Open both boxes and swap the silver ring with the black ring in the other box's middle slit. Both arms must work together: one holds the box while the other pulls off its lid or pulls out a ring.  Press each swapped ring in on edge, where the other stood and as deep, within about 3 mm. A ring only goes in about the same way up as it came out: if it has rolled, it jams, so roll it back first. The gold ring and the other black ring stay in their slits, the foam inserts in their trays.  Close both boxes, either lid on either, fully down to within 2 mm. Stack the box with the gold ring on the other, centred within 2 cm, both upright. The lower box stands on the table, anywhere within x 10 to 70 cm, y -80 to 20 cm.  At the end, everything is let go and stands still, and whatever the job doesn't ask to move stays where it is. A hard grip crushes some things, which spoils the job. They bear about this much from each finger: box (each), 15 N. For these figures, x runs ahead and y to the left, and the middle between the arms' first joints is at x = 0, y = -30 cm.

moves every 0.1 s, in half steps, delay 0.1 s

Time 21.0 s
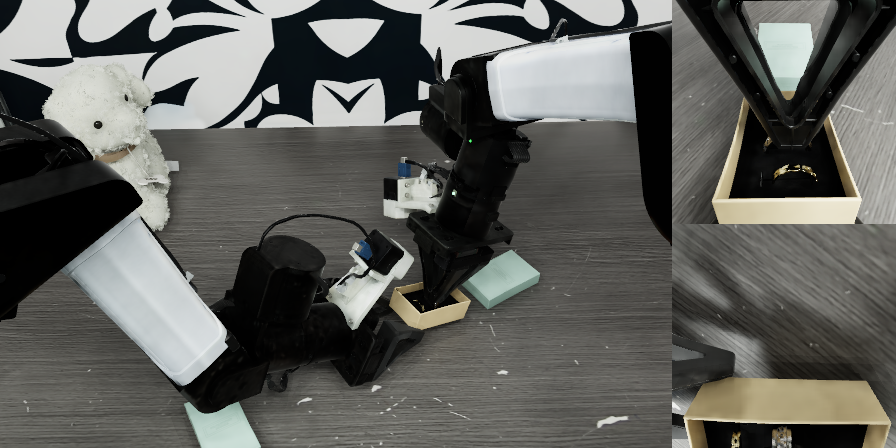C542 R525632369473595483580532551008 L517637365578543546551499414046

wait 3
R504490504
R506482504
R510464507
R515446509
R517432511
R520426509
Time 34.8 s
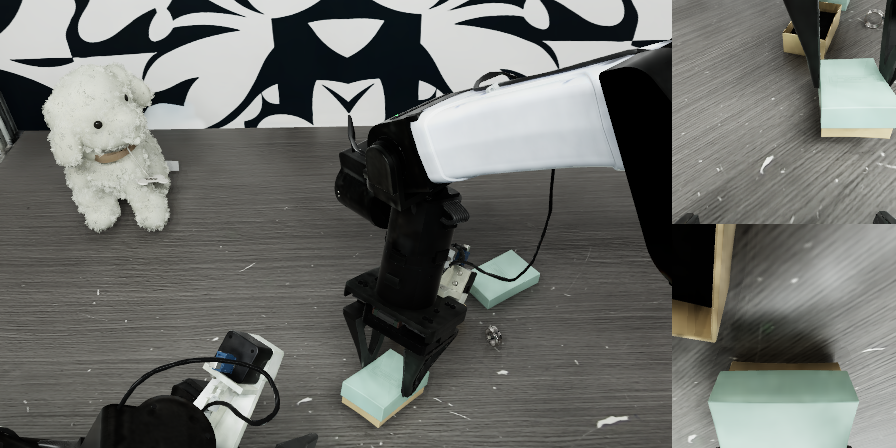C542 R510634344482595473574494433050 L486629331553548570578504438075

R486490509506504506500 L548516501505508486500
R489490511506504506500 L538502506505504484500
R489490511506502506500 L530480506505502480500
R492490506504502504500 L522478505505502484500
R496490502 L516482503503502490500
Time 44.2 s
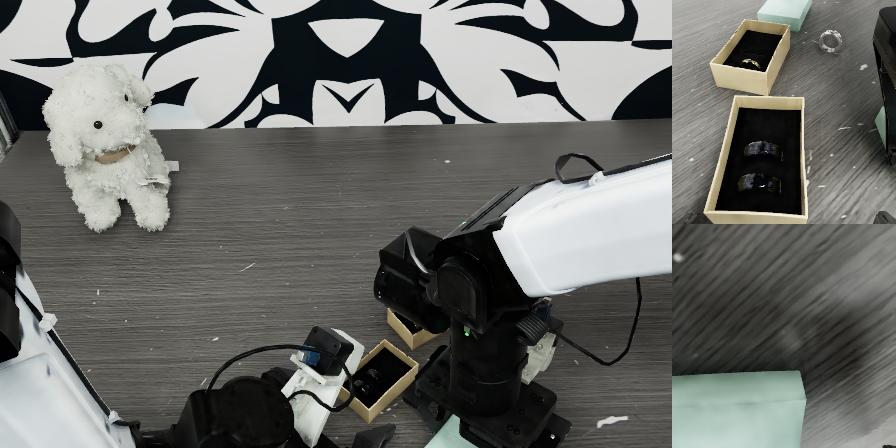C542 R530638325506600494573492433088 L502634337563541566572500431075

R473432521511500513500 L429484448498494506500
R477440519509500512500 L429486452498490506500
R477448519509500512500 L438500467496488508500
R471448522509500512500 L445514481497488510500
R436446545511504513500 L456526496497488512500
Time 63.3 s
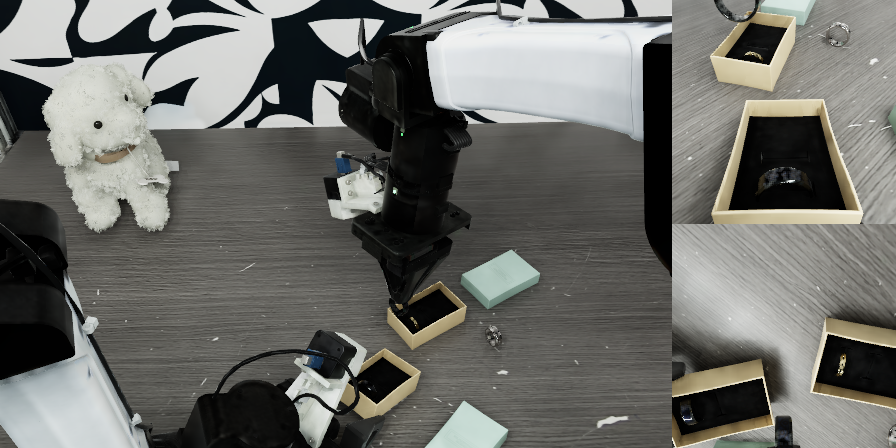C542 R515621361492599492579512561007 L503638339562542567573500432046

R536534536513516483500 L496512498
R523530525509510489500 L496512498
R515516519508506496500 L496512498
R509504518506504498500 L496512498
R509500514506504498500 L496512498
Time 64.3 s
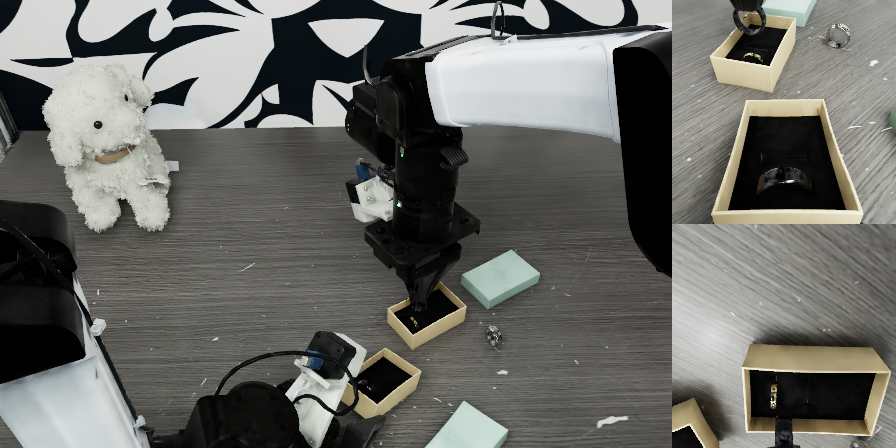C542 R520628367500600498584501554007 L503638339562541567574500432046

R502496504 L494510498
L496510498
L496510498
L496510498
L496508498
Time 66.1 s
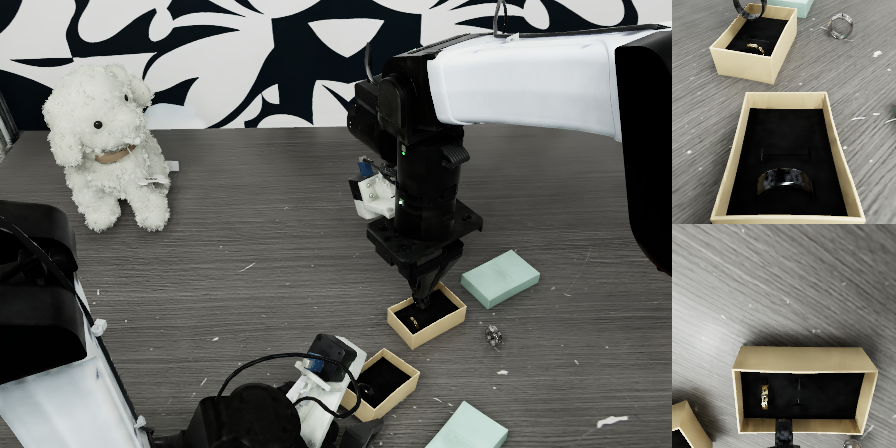C542 R521627368501600500585500553007 L503639339561543567574501432046

R510528503
R512530499
R510528499
R508528498
R508526498496496498500
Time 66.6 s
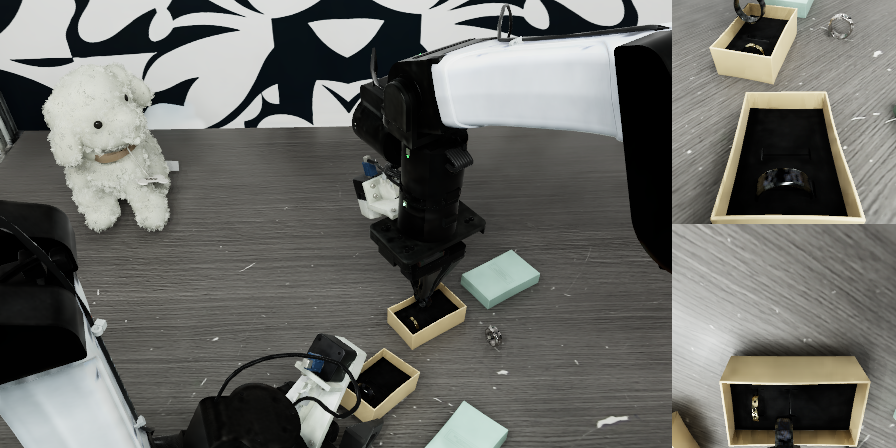C542 R522629369500600501585500552007 L503639339561543567574501432046

R508526496496496498500
R508524494496496498500
R508524494496496498500
R506522494494496498500
R506520494496496498500
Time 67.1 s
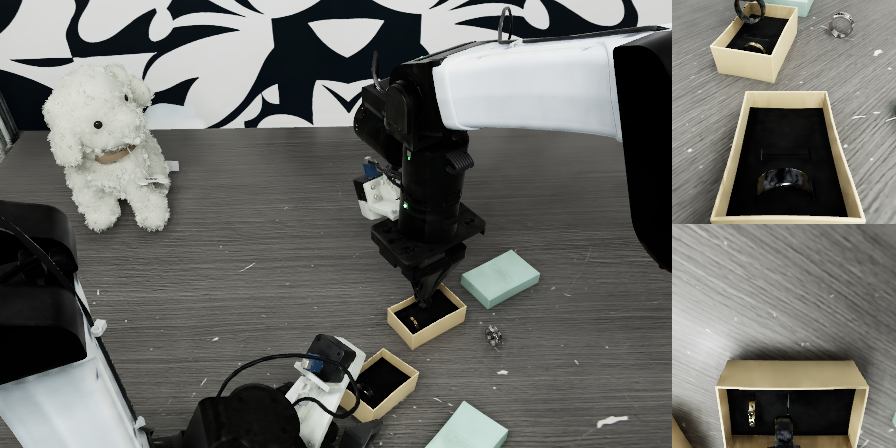C542 R522630369500600501585500552007 L502639339561543567574501432046

R506518494
R504512494
R500504498
R498502502
R500500500
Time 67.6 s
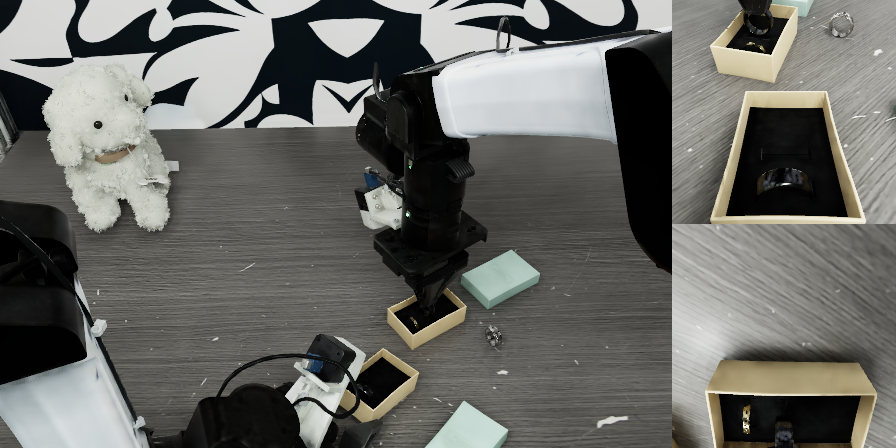C542 R523632368501600500584500554007 L502639339561543567574501432046

hold
hold
hold
R500500500
R502500500
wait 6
R500506500
R500510500
R500514500
R498516500
R498518502
R498520502
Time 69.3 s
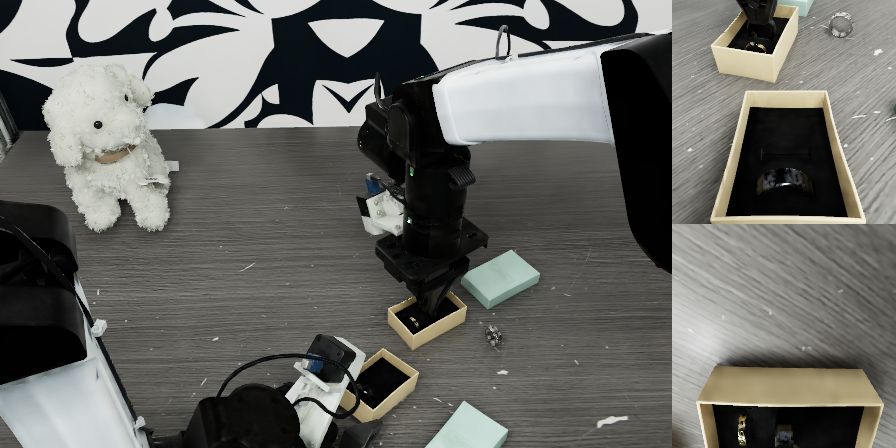C542 R523634368501600499584500554007 L502639339561543567574501432046

R498514502
R498510502
R498506502
R500506500
R500506500
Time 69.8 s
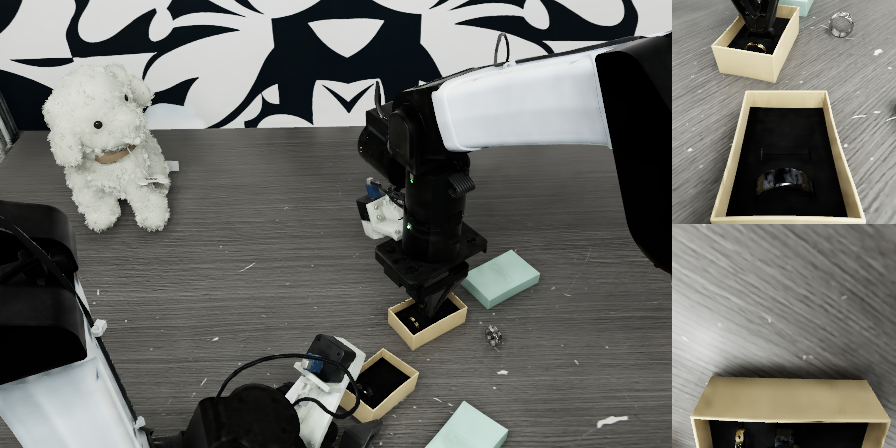C542 R523636368501600500584500554007 L502639339561543567574501432046

R500506500
hold
hold
hold
R500502500498500500510 L502498500500500500530
R500500500498500500510 L502498502500500500530
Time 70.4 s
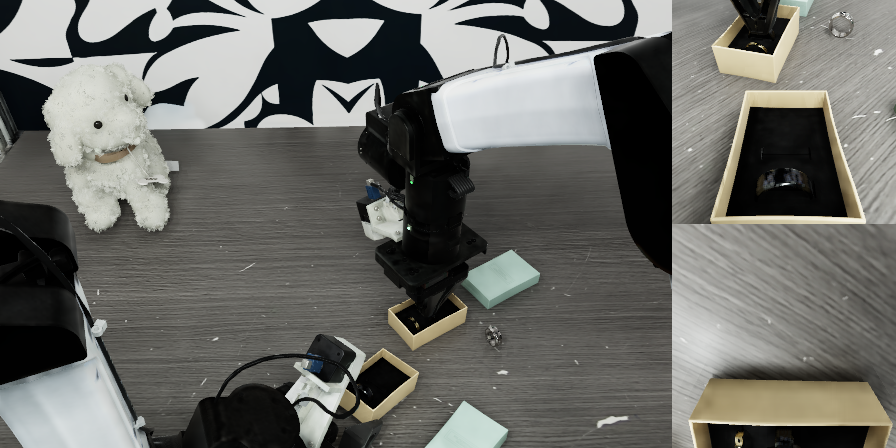C542 R523636368501600500584500554008 L502640339561543567574501432052

R500482500498500500506 L496474492500500496518
R498460502 L491456482
R498446502 L473426475500500496500
R498442502 L465398474502498492500
R500446498 L433406518502478492500
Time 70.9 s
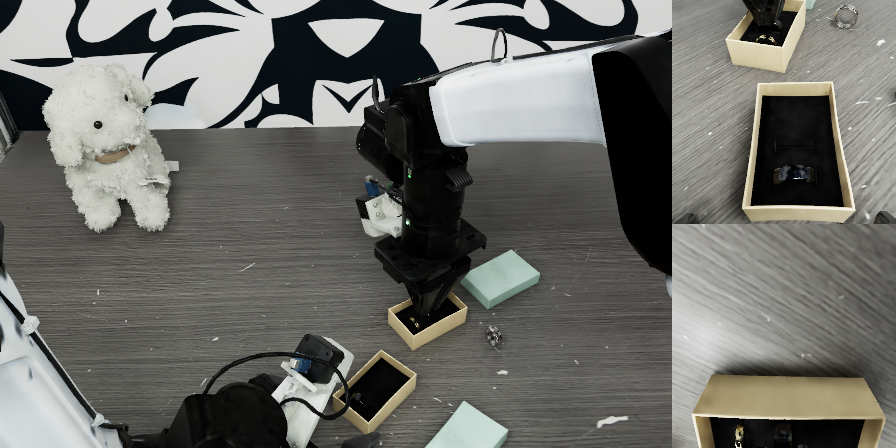C542 R523634369501600498584500554016 L498635337559545567574503433076

R500444498 L401436557500458496500
R504444498 L376470589496446502500
R508444496504502502500 L365478601496440502500
R529448484504508502500 L377470597500444498500
R545446476506512504500 L391462590502450496500
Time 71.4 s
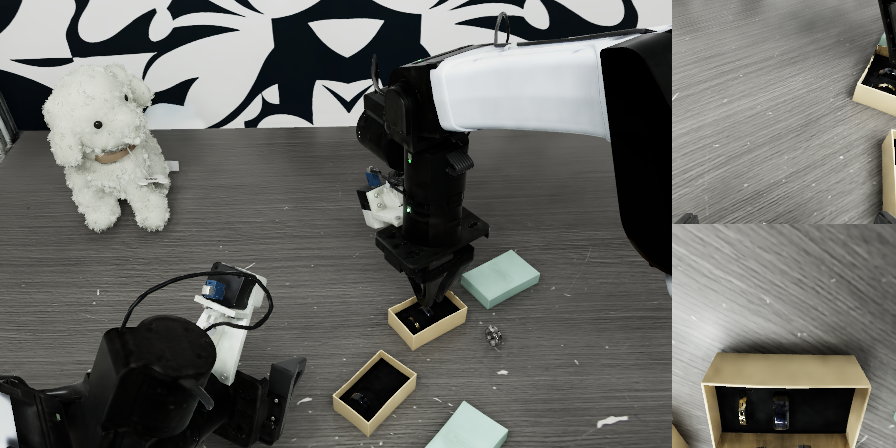C542 R524631368503600496585500553016 L478623350538544581590503456076

R570446462506520504500 L414464575502458494500
R586452455508524504500 L433460566506464492500
R574466462508524504500 L470464546507480488500
R561478471508522504500 L492472530509490487500
R529490488508514504500 L507474520509496487500
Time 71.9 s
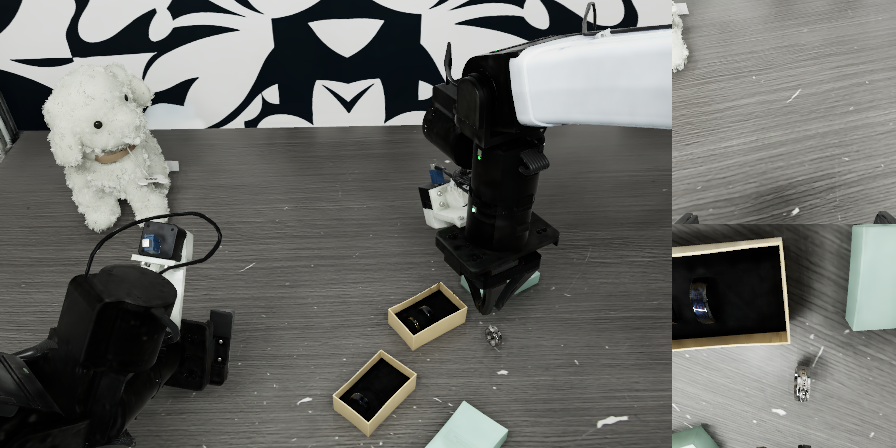C542 R539626360503600495590500543016 L460624361514547587598506481076

R510498497508508504500 L513470517511500485500
R498494504510504503500 L513462517513500483500
R496488506510504503500 L513460517513500483500
R496482506508504504500 L513462515511500485500
R496480504508504504500 L513464513511500485500
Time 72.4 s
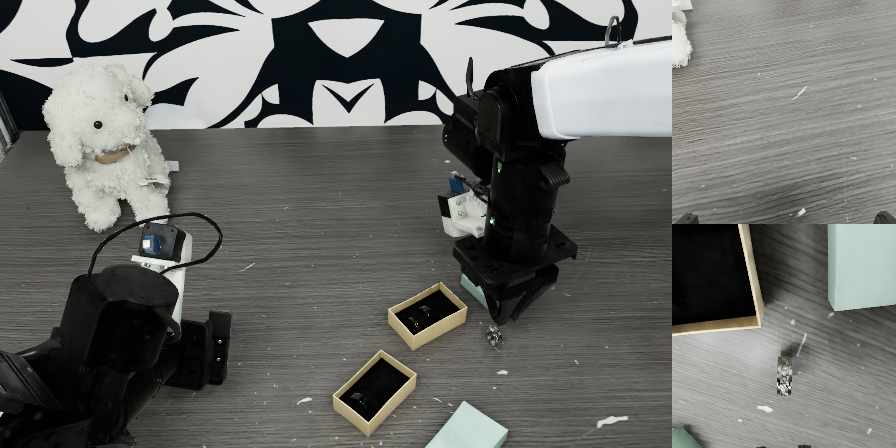C542 R542628358502600496592500540016 L460625362513548587598506482076

R496480502506502504500 L513466513511500485500
R498480502506502504500 L513470511509500487500
R498480502506502502500 L508478508506500492500
R498484500 L506486504504500494500
R498492500 L504490504
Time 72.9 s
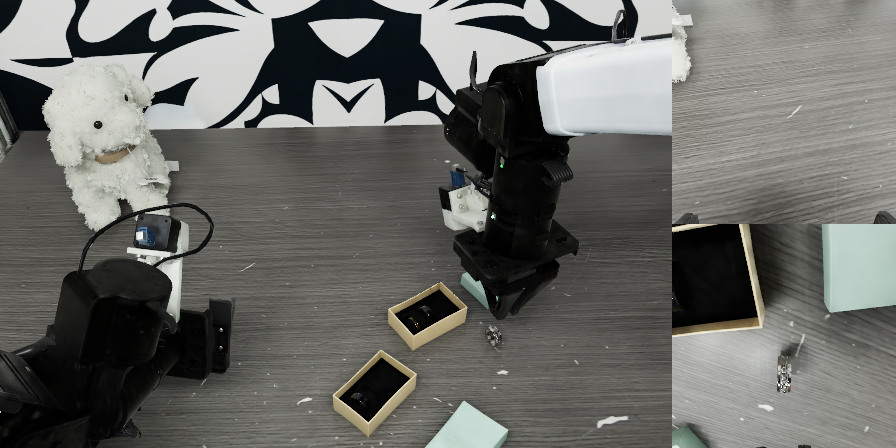C542 R542626359501600499592499539016 L461621363515543589598502482076

L502496502
hold
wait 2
R498520504
R497540510
R495558512
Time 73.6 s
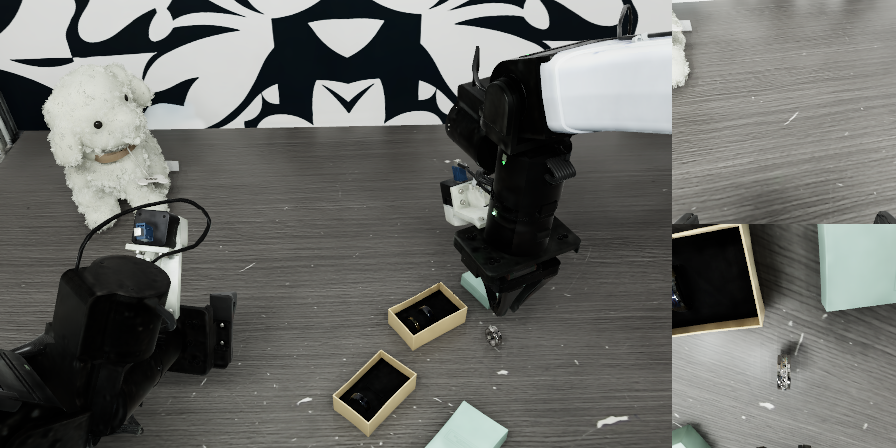C542 R541626359501600500592499538016 L461620363516542589598500482076

R495576510
R494570508
R496554508
R495534510
R496524506
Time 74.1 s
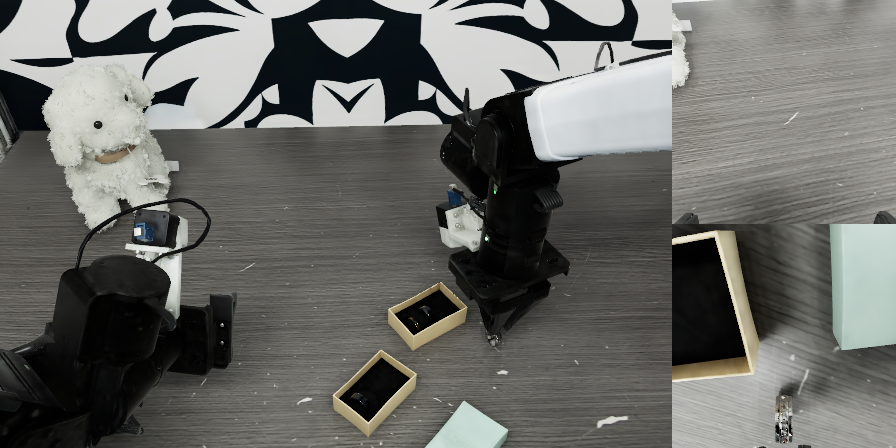C542 R541634360501600499592499538016 L461620363516542589598500482076

R498522502
R500522498
R500520498
R500520496
R502518496
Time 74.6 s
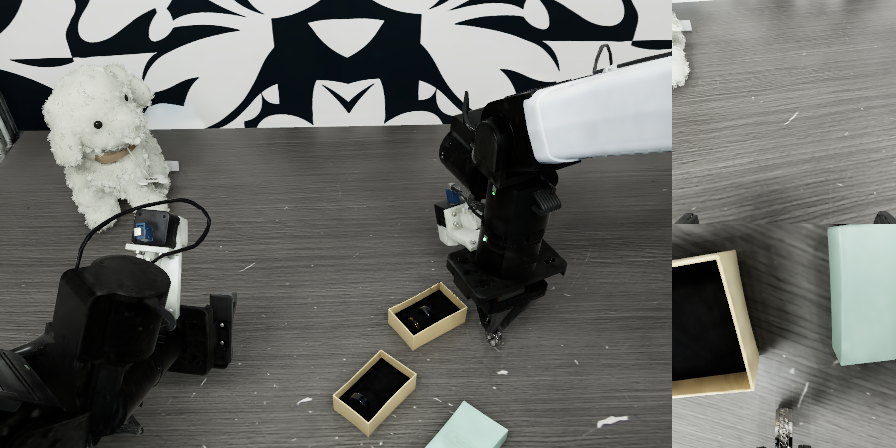C542 R541635361500600501592499538016 L461620363516542589598500482076

R500510498
hold
hold
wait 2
R500500500500500500495
R500500500500500500495
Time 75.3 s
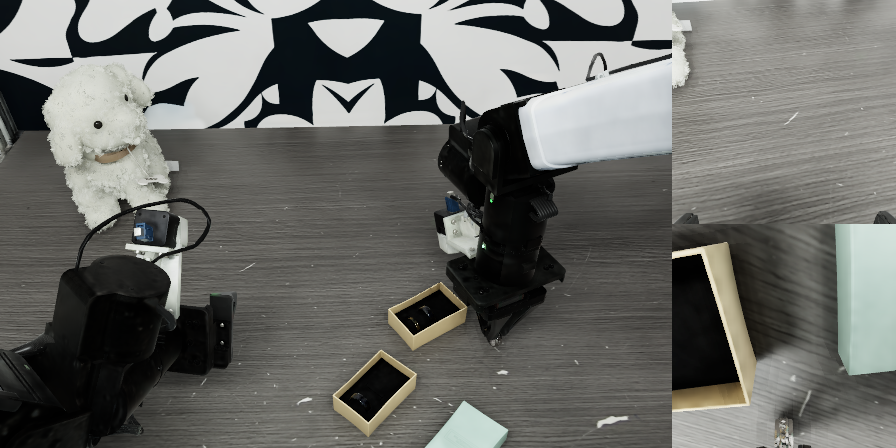C542 R541637361501600499592499538015 L461620363516542589598500482076

R500500500500500500494
R500500500500500500495
R500500500500500500495
R500500500500500500495
R500498500500500500495
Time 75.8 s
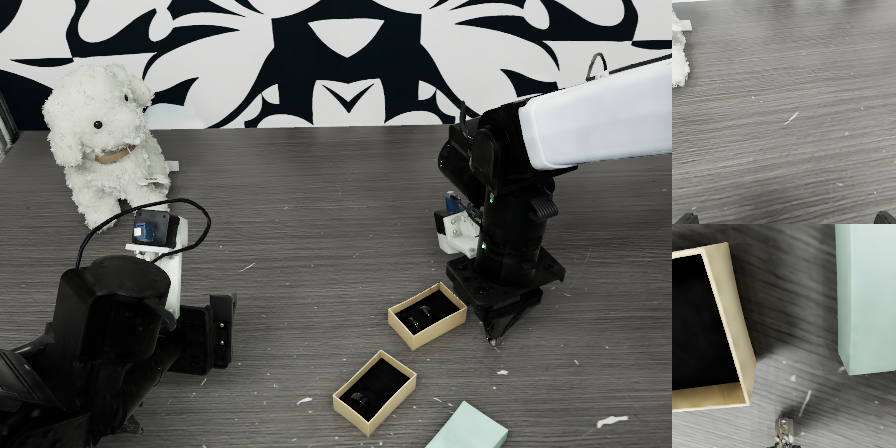C542 R541637361501600499592499538007 L461620363516542589598500482076

R500498500500500500495
R500476500500500500506
R500454500
R500436502
R498424502
R500430498
